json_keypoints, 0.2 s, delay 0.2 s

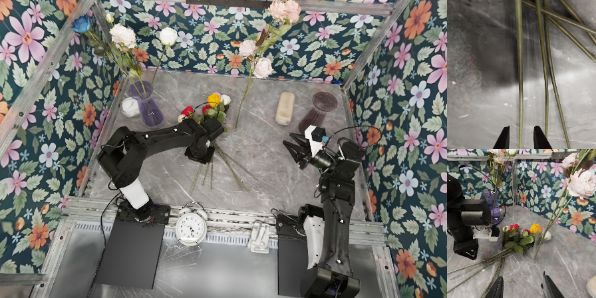R 219 -199 278, 61 78 -11, 79 -61 0, 35. L 224 108 60, 8 0 -100, -24 -97 -2, 23. Camera -183 -6 946, 46 3 -89, 8 -100 1
{"right": {"points": [145.3, -292.7, 290.2, 196.9, -181.6, 277.6, 240.4, -215.6, 277.4]}, "left": {"points": [214.7, 107.6, 179.4, 218.7, 86.6, 59.4, 229.1, 128.5, 60.2]}}

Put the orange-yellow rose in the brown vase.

{"right": {"points": [145.3, -292.7, 290.3, 197.2, -181.9, 277.7, 240.0, -215.2, 277.5]}, "left": {"points": [212.1, 110.9, 166.9, 210.8, 89.7, 46.7, 221.5, 132.4, 47.2]}}
